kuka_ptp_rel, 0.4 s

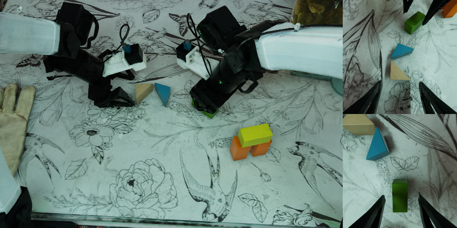R joints 37 109 72 -35 -4 -14, 319 -44 43, 20 26 -94, 79 -62 0, 64. L joints -10 107 60 -28 40 68, 335 135 39, 8 -67 -74, -99 -12 0, 73. Camera -133 16 689, 53 3 -85, 5 -100 0

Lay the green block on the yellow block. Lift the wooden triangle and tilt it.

R: PTP_REL {A1 0.11, A2 1.50, A3 -0.65, A4 1.64, A5 0.05, A6 0.26}
R: GRIP(54.0)
L: PTP_REL {A1 -1.12, A2 1.42, A3 -0.39, A4 1.54, A5 -0.02, A6 -0.57}
L: GRIP(65.1)
